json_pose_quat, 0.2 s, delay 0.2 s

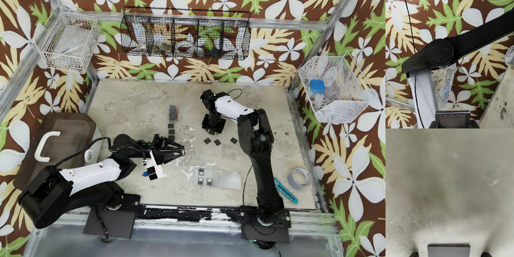R 383 -78 13, -1 -1 -100, -25 -97 1, 47. L 139 43 274, 1 -99 16, -27 -16 -95, 22. Camera -169 -16 926, 52 3 -85, 9 -100 2
{"right": {"position": [0.383, -0.078, 0.013], "rotation": [0.004, 0.992, -0.126, -0.004], "gripper": 0.047}, "left": {"position": [0.139, 0.043, 0.274], "rotation": [0.101, 0.090, -0.641, 0.756], "gripper": 0.022}}

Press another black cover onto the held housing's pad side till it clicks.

{"right": {"position": [0.384, -0.077, 0.010], "rotation": [0.004, 0.992, -0.126, -0.002], "gripper": 0.046}, "left": {"rotation": [0.100, 0.089, -0.640, 0.756], "gripper": 0.009}}
